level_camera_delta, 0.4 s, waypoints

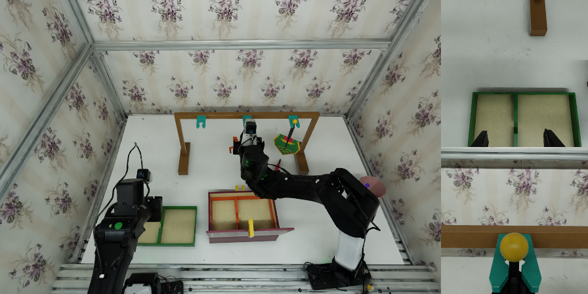R 93 641 576, 2 -4 100, 100 0 -2, 12. L -222 712 327, 0 78 63, 100 0 0, 46. Camera 891, 0 79 61, 100 0 0

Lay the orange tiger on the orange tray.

R504503482500499500488 L500500500500500500500
